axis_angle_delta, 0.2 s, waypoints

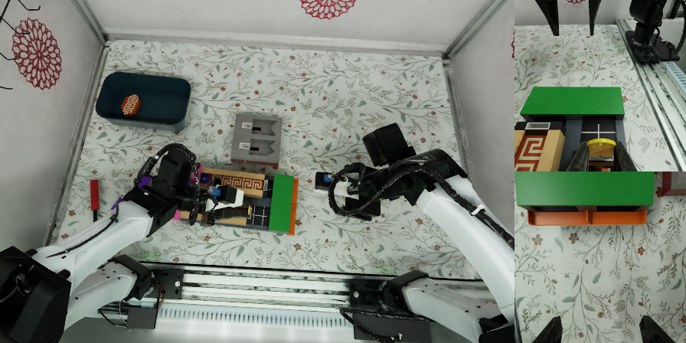R 210 -163 132, 3 33 -94, 100 -7 0, 67. L 171 64 121, -7 -92 -38, -100 7 0, 21. Camera 25 37 800, 34 0 -94, 5 -100 2

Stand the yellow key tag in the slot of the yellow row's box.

right position: 0.0 0.0 0.0; rotation: 0.69 0.12 0.71 0.2; gripper: 6.6
left position: 0.1 0.1 -0.8; rotation: 0.17 -0.96 0.24 0.9; gripper: 0.6
